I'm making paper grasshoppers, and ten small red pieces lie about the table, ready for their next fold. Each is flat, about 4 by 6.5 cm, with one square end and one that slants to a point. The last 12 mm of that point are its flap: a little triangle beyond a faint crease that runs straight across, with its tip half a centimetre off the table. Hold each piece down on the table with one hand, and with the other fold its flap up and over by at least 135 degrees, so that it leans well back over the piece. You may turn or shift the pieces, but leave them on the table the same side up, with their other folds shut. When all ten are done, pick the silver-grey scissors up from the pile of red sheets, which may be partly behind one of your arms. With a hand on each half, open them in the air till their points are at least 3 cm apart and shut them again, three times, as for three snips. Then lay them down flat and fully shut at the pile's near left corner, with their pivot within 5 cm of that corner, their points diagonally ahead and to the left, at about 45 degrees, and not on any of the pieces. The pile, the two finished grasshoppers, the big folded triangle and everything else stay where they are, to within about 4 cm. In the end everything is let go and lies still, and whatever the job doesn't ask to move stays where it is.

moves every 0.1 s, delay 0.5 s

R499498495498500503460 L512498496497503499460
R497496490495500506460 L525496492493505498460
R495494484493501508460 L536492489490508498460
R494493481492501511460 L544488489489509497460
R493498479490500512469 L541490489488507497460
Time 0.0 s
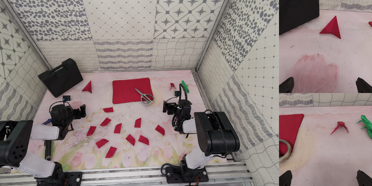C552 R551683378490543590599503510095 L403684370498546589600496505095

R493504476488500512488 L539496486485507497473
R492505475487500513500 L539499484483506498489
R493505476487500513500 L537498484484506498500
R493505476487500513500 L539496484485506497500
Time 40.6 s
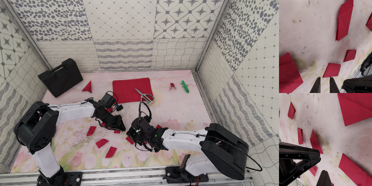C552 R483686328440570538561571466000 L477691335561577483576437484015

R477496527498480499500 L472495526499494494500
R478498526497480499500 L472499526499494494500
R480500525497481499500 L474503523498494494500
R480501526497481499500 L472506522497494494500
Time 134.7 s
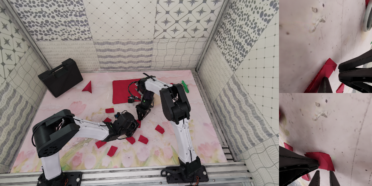C552 R501693350473583451553555565015 L498697345552568552549427547000

R498489500501504505500 L501483502
R498490501502504505500 L503481503
R498490502502504504500 L504478504501500497500
R498491502502503504500 L505477505502499496500
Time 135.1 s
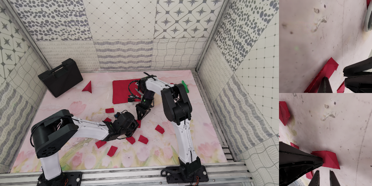C552 R501690349469582452552557564015 L498697345551569551550428548000

R498493502502503504500 L505478505502499496500
R498494502502502504500 L504481504501499497500
R498494502502502504500 L504482504501499497500
R498494502502502504500 L504482504501499497500
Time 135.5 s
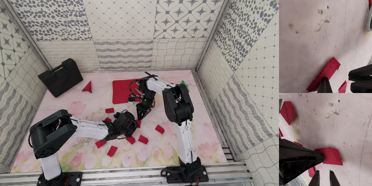C552 R501689349467582452553558562015 L497697344550571550551430549000

R498495502502502503500 L505481505502499497500
R498497502 L505483504502499497500
L503490503
hold
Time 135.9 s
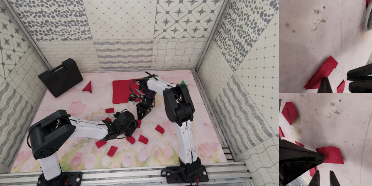C552 R501688349466581453553558562015 L497696344550571550551430549000

L498503500
L498502500
L499502500
hold
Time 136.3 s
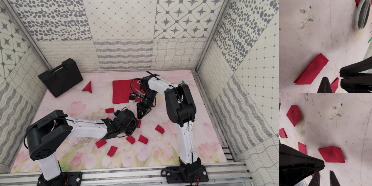C552 R500686349463581455553558562015 L499691345552569551549427548000

hold
hold
hold
hold
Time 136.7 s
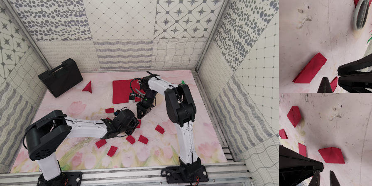C552 R500686349463581455553558562015 L498691345552569551549427548000

hold
R506496511504500498510 L498493503503499497540
R512491523508501497510 L497484506506497494540
R518486536512501495506 L496477509510496491540
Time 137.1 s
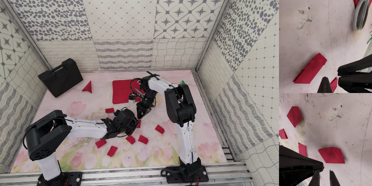C552 R500686349463581455553558562015 L498691346551569552549427548000

R521484542515501493500 L498464515514495487517
R522485541515500492500 L498462516515494486510
R524492540515500491500 L497466517515494487500
R525496540515500490500 L495470517515493487500
R525500540514500490500 L495473516515494488500
R524504544515500490500 L494475516516494487500
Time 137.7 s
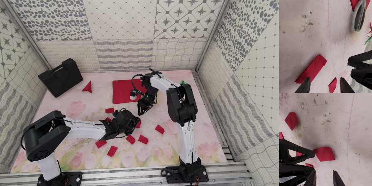C552 R502683356462585463555553565025 L497689346552565555546424546050

R524509548516499490500 L494476517517494487500
R523512548516499491500 L494478517516494487500
R523515549517500491500 L495485517516494488500
R523516550518500491500 L494492517516493489500
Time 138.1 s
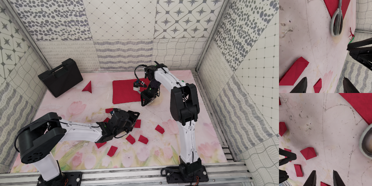C552 R508678369466591478559539571025 L496682349555552566535414538055

R521516550518500491500 L492496516515493490500
R516514542514500493500 L492495513512495492500
R514513538513500493500 L492491512511495492500
R512511535512499494500 L492491512511496492500
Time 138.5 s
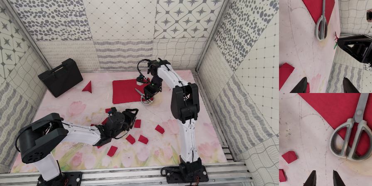C552 R513678380472596492562525574025 L496676352556535575522406528055

R512511533512499494500 L492496511510496494500
R509510528509499495500 L492501508507497497500
R507513522507500496500 L494500508505498499500
R505515516505500497500 L496499508504499499500
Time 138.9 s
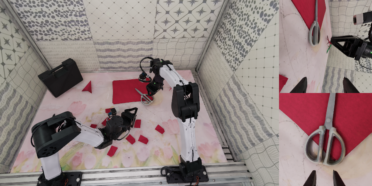C552 R518681390477597504564512576025 L495676355555522581513403518055

R504516513504499498500 L497502508
R504519510503499497500 L498504508
R504518509502499497500 L500502508
R504519509502500497500 L501501509
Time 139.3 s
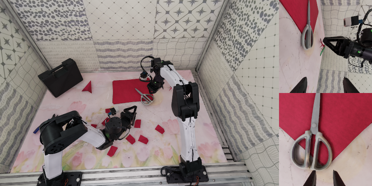C552 R520683396480597511565505576025 L495675357553513584507401512055

R503519509502500498500 L502501510
R504519508 L501503508
R503516508 L500504507
R503513508 L499504505
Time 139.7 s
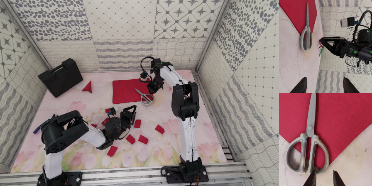C552 R521685397480597513564503576025 L494675358552512584506401511055

R503512507 L499504505
R504513506 L499503505
R504513506 L499503505
R504512505 L499503504
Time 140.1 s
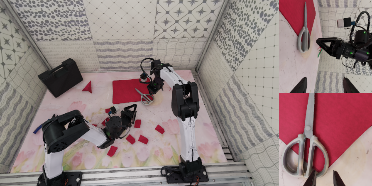C552 R521687397480597514564503576025 L495674360552511585505401510055

R503508504
R502502503 L502499500
R500499502 L502498499
R500498501 L501498499
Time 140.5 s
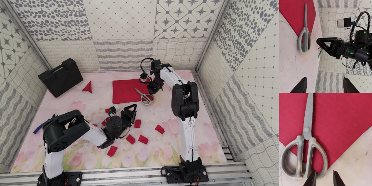C552 R521687398480597515565502576025 L495675360552511585505401510055

R499498500
R499498500
R499498500
R499498500
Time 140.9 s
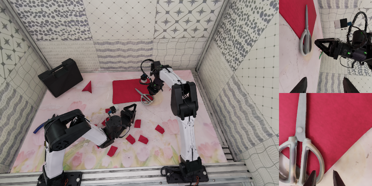C552 R521690399481597515565501576025 L494676361551511585507401509055

R499498500
R500498500
R499498500
R499498500
R499498500
R500498500
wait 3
R499498500
R499503497500499500500
R498507494500498500500
R499508494
R499508496
R499503501
R499503502503499501500
R499504501
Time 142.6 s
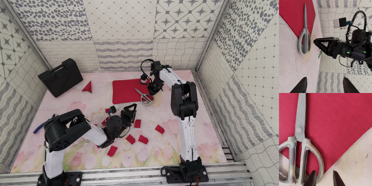C552 R522691399482597515564501577025 L495675361552510585506401508055

R499505501
R498505501
R499504501
R499503500
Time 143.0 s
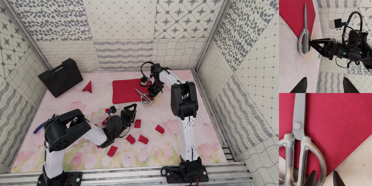C552 R522694398482597513564501577025 L495675361552510585506401508055

hold
hold
hold
hold
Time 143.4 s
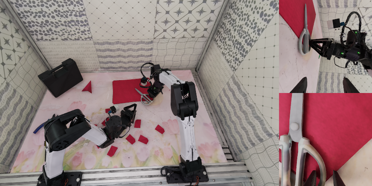C552 R522696398482597514564501577025 L494675361552511585507401508055

R499501500
hold
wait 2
R499501500500500500474
R499501500500500500474
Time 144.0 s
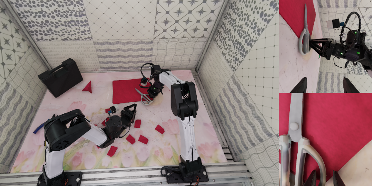C552 R522696398482597514563501577025 L494675361552511585507401509055

R500501499499500499490
R501501498499500499492
R501501498499500499492
R501502498499500499492
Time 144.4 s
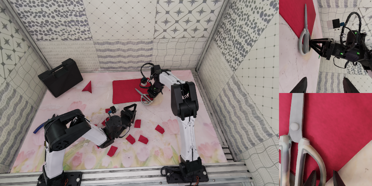C552 R522696398481597515563500578018 L494675361552511585506401509055

R501496498
R501491499
R501478499
R501465500
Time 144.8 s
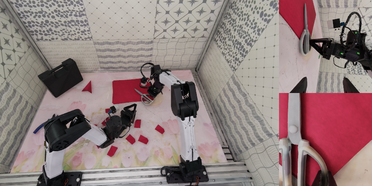C552 R521696398481597516563500578009 L494675361552511585507401509055

R494458493
R487457485
R481457475501501500492
R476454470
R476454470502503501492
R479457471502504501492
R488468480502504501492
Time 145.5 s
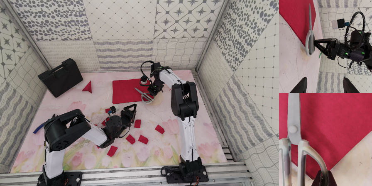C552 R522691397482597514563501578009 L494675361552511585507401509055

R495478489502504500492
R500486496501503500492
R501489498
R500489499
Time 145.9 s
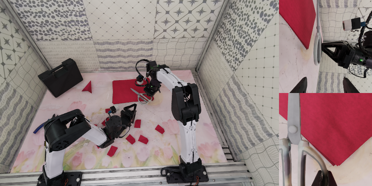C552 R516683389482597513562501579009 L494675361552511585507401509055

R500488500
R499488501
R499488501503501501492
R498489502503501501492
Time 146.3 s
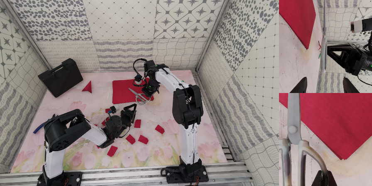C552 R513678384482597513563501578009 L494675361552511585506401509055

R498492503
R498497502
R498500502
R499501502
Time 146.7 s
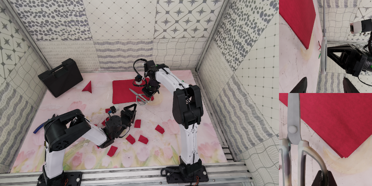C552 R513677384483598513564501577009 L494675361552511585506401509055

R499501502
R500502502
R500502501
R500502501
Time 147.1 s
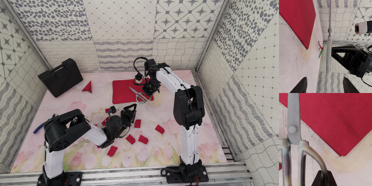C552 R513674384482597515565500576009 L494675361552511585506401509055

R500502501
R500502501
R500503500
R500503500
R500503500
R500503500
R500503500
R500503500
R500503500 L510501507500495500500
R500503500 L519502513500490500500
R500503500 L522502521500491500500
R500503499 L520511522499494502500
R500503499 L510519518497496504494
R500503499 L507521515497497504494
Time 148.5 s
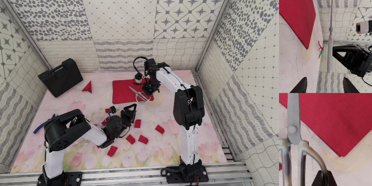C552 R513674384482597516565500576009 L494675361552511585507401509055

R500503499 L505517512497498504486
R500502499 L503515511498498503490
L501513509498498502460
L500514507498499502460
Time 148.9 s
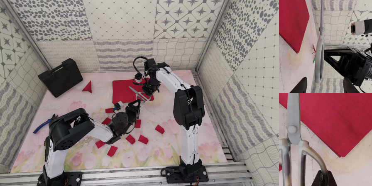C552 R513674385482597516565500576009 L501672367547507588503400506054

L500514506499499502478
L501506506500499500492
L501506506500499500492
L500505505500499500492
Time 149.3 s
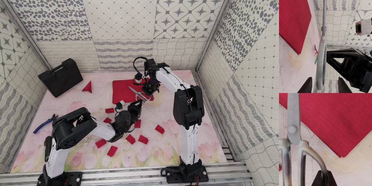C552 R513674385482597516565500576009 L502673369546509588505400508031

R500500501499494500492 L497505503500504501492
R500500504499488501492 L493505501500509501492
R500499509499481501492 L487504500500516501492
R500499511499474501492 L483503496499522501492
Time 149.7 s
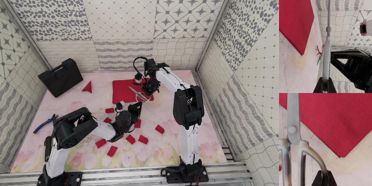C552 R513675385482597516565499576009 L502675369546511588506401509008

R500496511498470501492 L483501494499526501492
R500493509498469501492 L484498492500528501492
R501492503498474501492 L490497491500523501492
R501494496498480500492 L495499488499518501492
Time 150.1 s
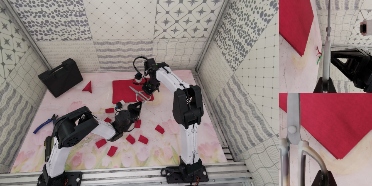C552 R513675387482597516563498578009 L502676371549510586506401508008

R502495490497488500492 L501499487498510501492
R502495489497493501492 L502499489499505501492
R501496484497503501492 L507499491499494501492
R501496479497512501492 L511499492499485501492
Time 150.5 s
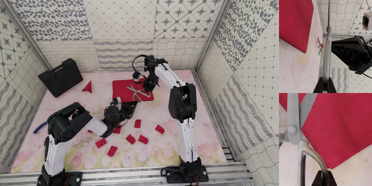C552 R511676394479597512543498590009 L495677372567510574507400507008

R500494475498519501492 L514498495499477501492
R499487476500523500492 L516494500501473500492
R496484479501526500492 L514492507503471500492
R494486479501526501492 L512493509502470501492
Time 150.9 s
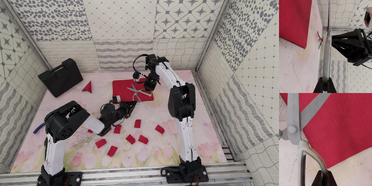C552 R513676394478597511535498594009 L495677371573510568507400507008

R492490481500520501492 L506496507501476501492
R492491484499514501492 L501497505501481501492
R493491488499508501492 L497497504501488500492
R491492488499508502492 L498497503501491501492
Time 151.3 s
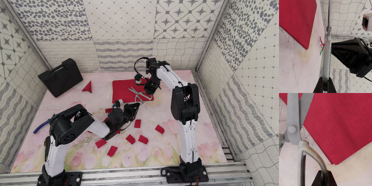C552 R514678389479597511549501587009 L499678369562513577507401511008

R491491488498506503492 L498497502500495501492
R491490488498503503492 L498496501
R492489494498494503492 L494495498501506500492
R493489499498486503492 L489495496501514500492
